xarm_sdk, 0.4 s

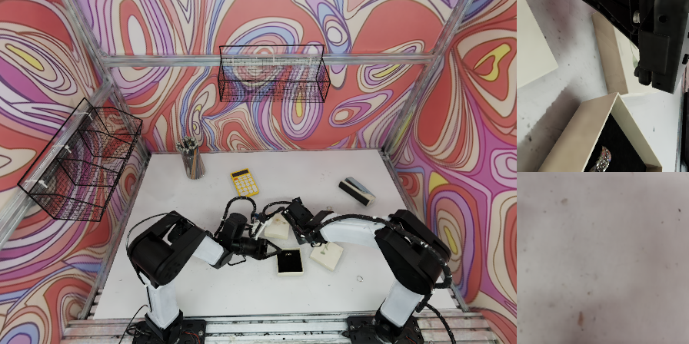R 315 -137 29, 52 -20 -83, 21 -92 34, 2. L 228 -15 44, 2 -92 -39, -49 -35 80, 0. Camera -116 48 845, 66 0 -75, -2 -100 -1
right.set_servo_cartesian([315.3, -137.3, 28.7, 157.6, -25.7, 22.9])
right.set_gripper_position(19)
left.set_servo_cartesian([228.4, -14.7, 44.0, 116.0, -27.2, -11.3])
left.set_gripper_position(0)

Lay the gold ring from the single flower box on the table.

right.set_servo_cartesian([313.1, -144.7, 23.1, 155.7, -25.0, 23.5])
right.set_gripper_position(0)
left.set_servo_cartesian([226.0, -13.3, 41.1, 116.9, -26.0, -11.6])
